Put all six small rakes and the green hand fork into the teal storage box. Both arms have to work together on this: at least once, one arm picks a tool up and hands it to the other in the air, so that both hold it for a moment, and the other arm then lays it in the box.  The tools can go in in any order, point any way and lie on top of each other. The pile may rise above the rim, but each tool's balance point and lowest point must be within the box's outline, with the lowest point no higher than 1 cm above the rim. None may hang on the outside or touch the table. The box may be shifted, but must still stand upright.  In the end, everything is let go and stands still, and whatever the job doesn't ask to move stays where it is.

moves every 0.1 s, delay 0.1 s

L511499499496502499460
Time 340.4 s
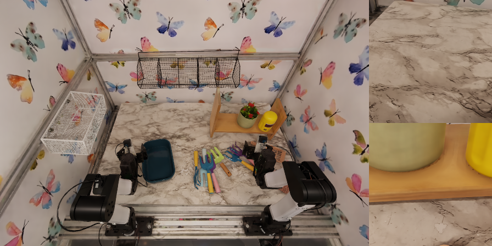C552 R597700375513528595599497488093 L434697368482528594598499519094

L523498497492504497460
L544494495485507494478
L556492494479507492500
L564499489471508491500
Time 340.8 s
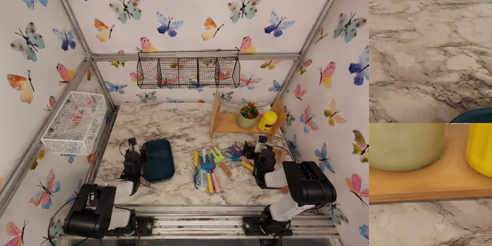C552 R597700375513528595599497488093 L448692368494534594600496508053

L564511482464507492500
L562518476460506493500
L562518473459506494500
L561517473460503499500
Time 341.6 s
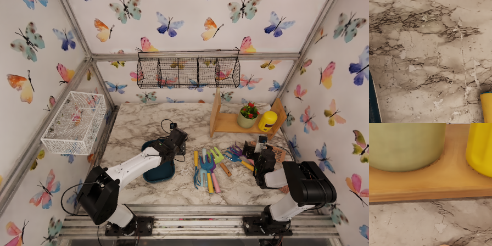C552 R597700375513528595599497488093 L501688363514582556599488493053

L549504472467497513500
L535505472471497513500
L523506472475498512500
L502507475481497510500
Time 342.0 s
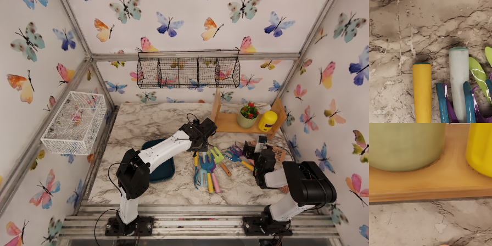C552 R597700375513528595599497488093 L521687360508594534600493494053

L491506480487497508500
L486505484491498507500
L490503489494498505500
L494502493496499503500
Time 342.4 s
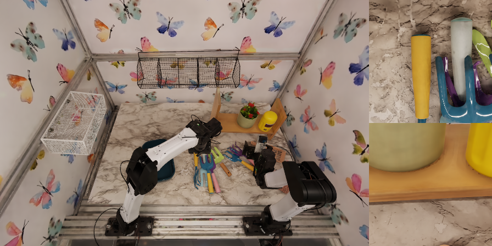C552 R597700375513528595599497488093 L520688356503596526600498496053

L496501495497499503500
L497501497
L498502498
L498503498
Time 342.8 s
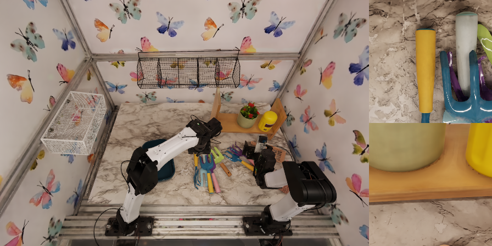C552 R597700375513528595599497488093 L519688356502597524600499497053

L499502499
hold
hold
hold
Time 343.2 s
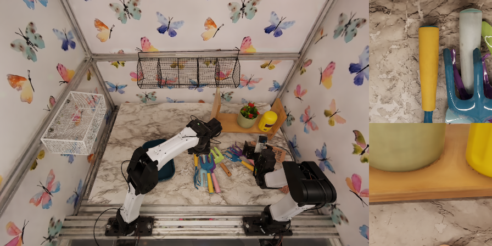C552 R597700375513528595599497488093 L519688355501597524600500497053

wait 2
L499510500501500500486
L497520499501500500486
L493538498501500500492
L493544500502500498500
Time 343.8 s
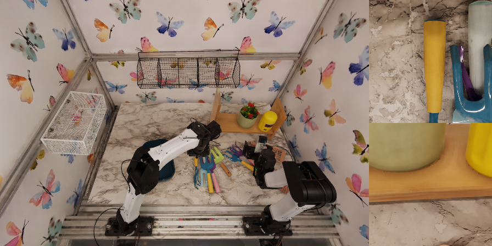C552 R597700375513528595599497488093 L516696353497598520600504497039

L497538505504500495500
L502528511507500493500
L508518514508500492500
L507516515507500493500
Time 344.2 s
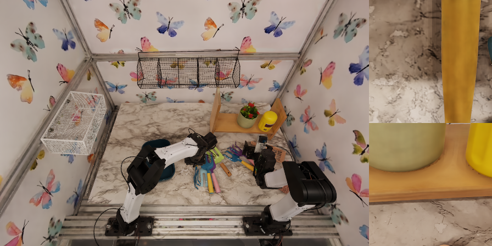C552 R597700375513528595599497488093 L514712351496598519600505496039

L505508514505500495500
L502503511504500496500
L500501509503500498500
L497502506
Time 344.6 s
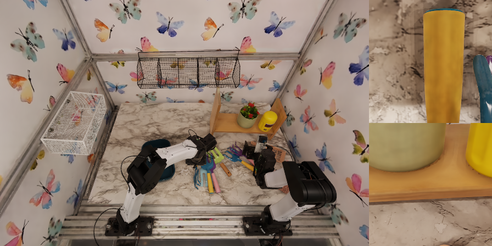C552 R597700375513528595599497488093 L516713353500597523600500497039

L496501505
L496502504
L496500504
L498499503
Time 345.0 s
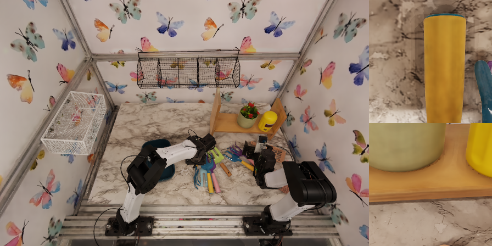C552 R597700375513528595599497488093 L516714354501597523600500497039

L499499502
L499498501
L499498501
L499498501
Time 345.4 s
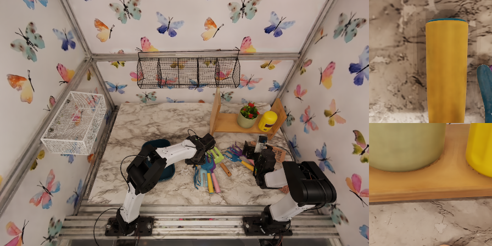C552 R597700375513528595599497488093 L515714354501597524600500496039

L500498501
L500498501
L500498500
L500498500
L500498500
hold
L501504501
L501511502
L501517502
L500522502
L500520502
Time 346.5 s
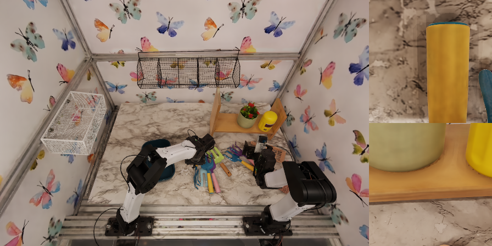C552 R597700375513528595599497488093 L515716355502597525600499497039

L500516502
L501513501
L500511500
L500511500
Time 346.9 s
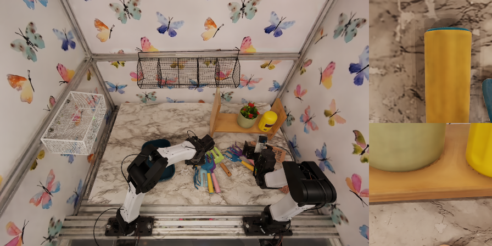C552 R597700375513528595599497488093 L516717356502597526600499497039

L499511499
L499509499
L499505499
hold
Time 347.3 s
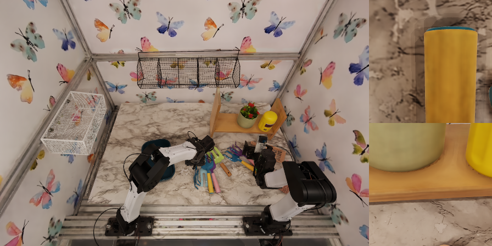C552 R597700375513528595599497488093 L515720355501597524600500497039

hold
hold
L503500500499500500461
L507500500499500500461
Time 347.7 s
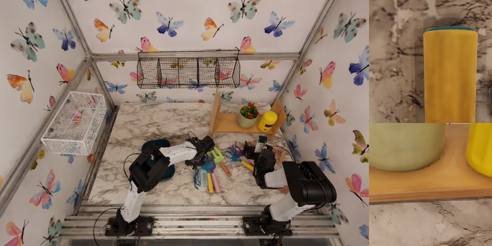C552 R597700375513528595599497488093 L516720355501597524600500497021

L507499500499500500480
L506499499499500500479
L497496498499500500479
L488493497
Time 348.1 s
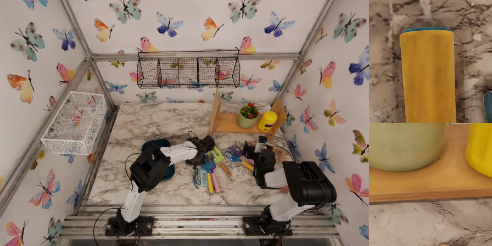C552 R597700375513528595599497488093 L516720356501597525600500497021

L486480497
L486467497
L492446498
L499427499
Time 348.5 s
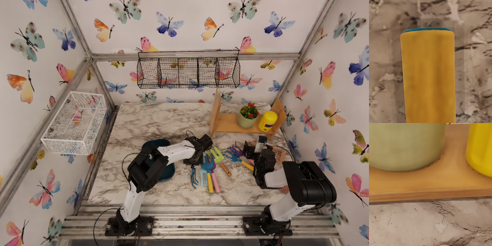C552 R597700375513528595599497488093 L512717355498598522600503497021

L493412501502500496490
L481408500502499497490
L449433498499494499490
L427459498497491500490
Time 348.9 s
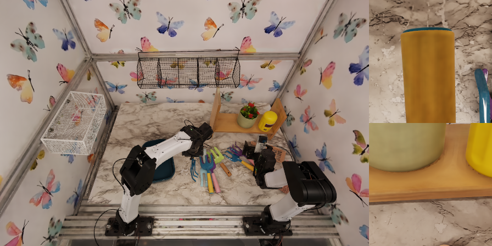C552 R597700375513528595599497488093 L509693359501596527600499499021

L413481497495489500490
L414490497495490500490
L421490499497492498490
L426488502500493496490
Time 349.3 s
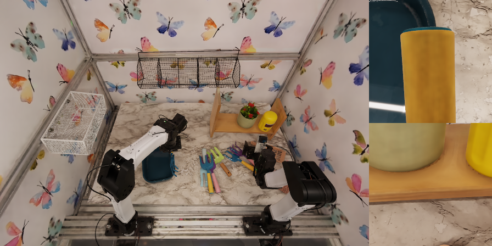C552 R597700375513528595599497488093 L477692361493598520599503516021

L436491503501494496490
L447495504502496496490
L473507503503500496490
L491517502503503496490
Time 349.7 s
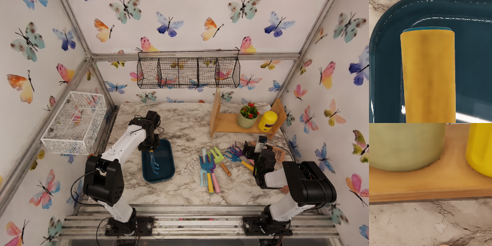C552 R597700375513528595599497488093 L454694362491598517596504527021

L505523503504504496490
L509524507506503495490
L511526509506502495490
L511529509506502496490
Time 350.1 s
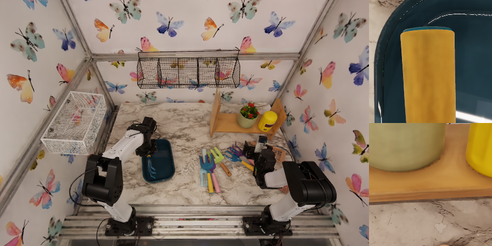C552 R597700375513528595599497488093 L454704360492598516597504525021

L512529509505502496490
L511528509505502496490
L512522510505501496490
L513518510505501496490
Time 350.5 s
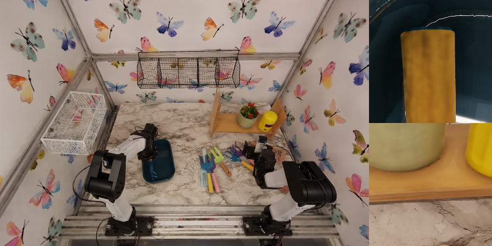C552 R597700375513528595599497488093 L454715360492598517597503525021

L512509509504501497490
L511502508504501497490
L510497506504501497490
L509497504503501497490
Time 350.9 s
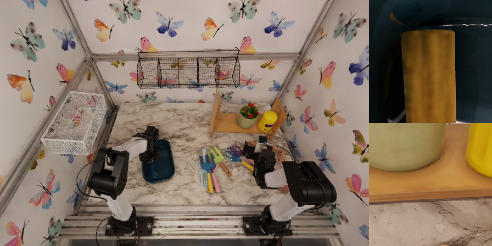C552 R597700375513528595599497488093 L455718361493598519597502524021

L508497503502501497490
L508496503502501497490
L507496502
L506496502
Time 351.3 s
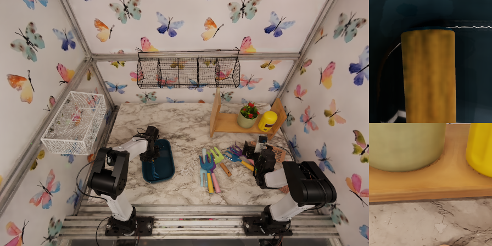C552 R597700375513528595599497488093 L456718362494598520597501524021

L504496501
L502497501
L501496501
L500497502
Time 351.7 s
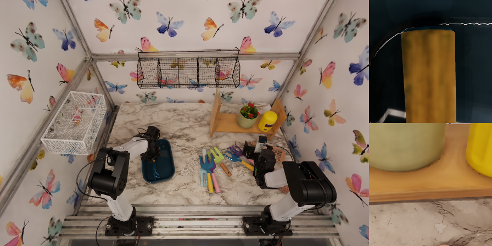C552 R597700375513528595599497488093 L457718362495598520597500523021

L500497501
L500497501
L499497501
hold
hold
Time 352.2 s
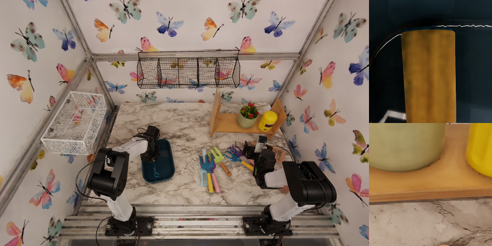C552 R597700375513528595599497488093 L457717362496598521597499524021

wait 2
L499500500500500501514
L500500500500500500513
L500500500499500500511
hold
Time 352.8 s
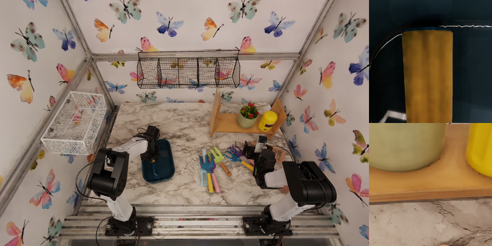C552 R597700375513528595599497488093 L457717362496598521597499524033

hold
hold
L500487500
L500474499
L501449497
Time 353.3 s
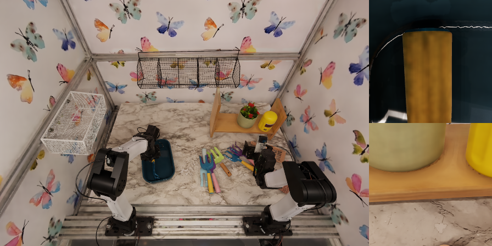C552 R597700375513528595599497488093 L457715363496598521597499524033

L502430494
L520434480499501501519
L537449465496502501519
L555479448493504503510
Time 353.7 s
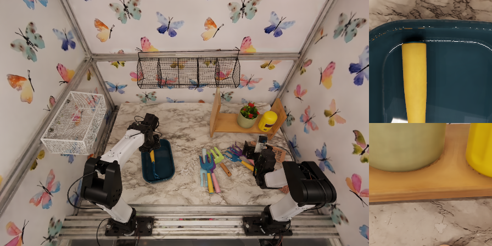C552 R597700375513528595599497488093 L464691363499596528598495520051

L560497446492502504500
L561504450495500504500
L562503455498498503500
L562502460500497503500
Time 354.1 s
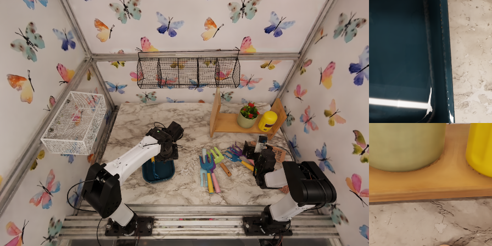C552 R597700375513528595599497488093 L488689345501597523599497510051

L563505462500497504500
L563507463500497504500
L562508463500497505500
L560507464501497505500
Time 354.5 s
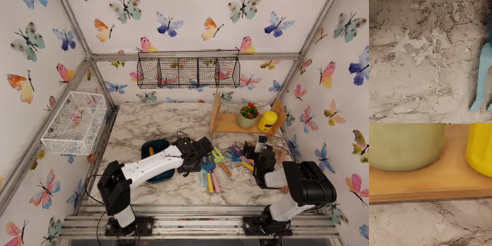C552 R597700375513528595599497488093 L513688331504597523600495504051

L560507464501497505500
L546508471501497506500
L533509478501497506500
L511509489501496507500
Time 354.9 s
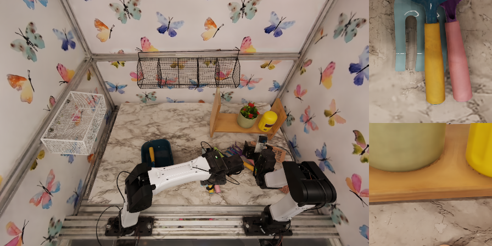C552 R597700375513528595599497488093 L535688318506597523600493501051

L497509498501496507500
L491509502501496507500
L491509503501498507500
L493509503502498506500
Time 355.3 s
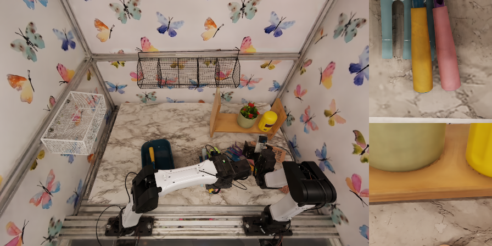C552 R597700375513528595599497488093 L536688317504597523600495504051

L494509503502499506500
L496508503501499505500
L497506502501499503500
L498502501
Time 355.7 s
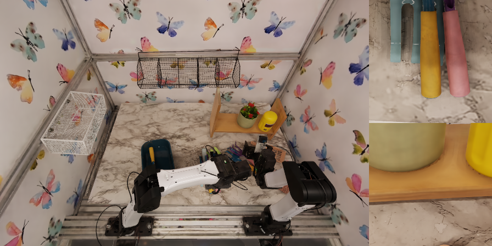C552 R597700375513528595599497488093 L535690318499597524600499505051

hold
hold
hold
hold
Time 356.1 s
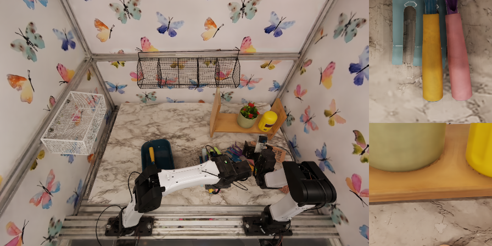C552 R597700375513528595599497488093 L534690318499597525600500505051

L498510499499500500489
L497519500499499500489
L497535500500499499494
L501543502500498497500
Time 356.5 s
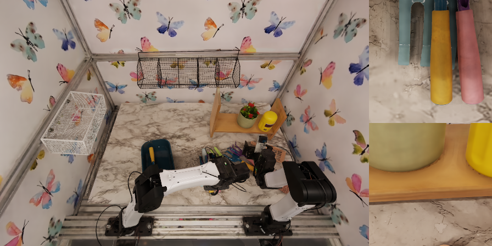C552 R597700375513528595599497488093 L532697317495597523600504505041

L504542504501498495500
L509536507502498493500
L511531509502498493500
L511530509501498494500
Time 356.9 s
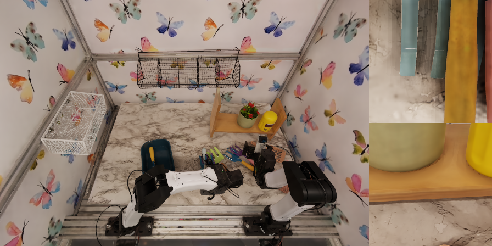C552 R597700375513528595599497488093 L530709317495597523600503506041

L509522508501498496500
L507514506501499497500
L505507504
L503505504
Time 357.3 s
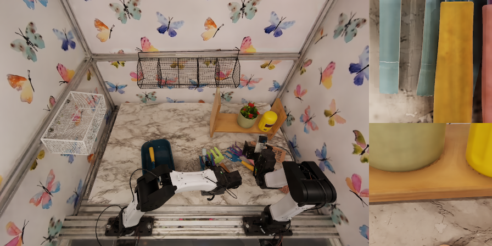C552 R597700375513528595599497488093 L532714318498597524600500507041

L502505503
L501504503
L500504503
L499504502
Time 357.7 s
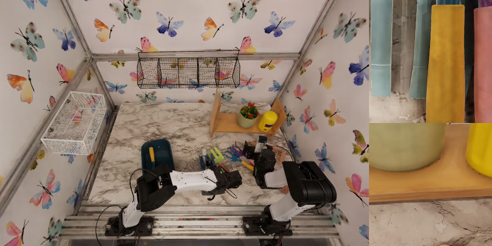C552 R597700375513528595599497488093 L533714319499597525600499508041

L499503501
L500502500
hold
hold
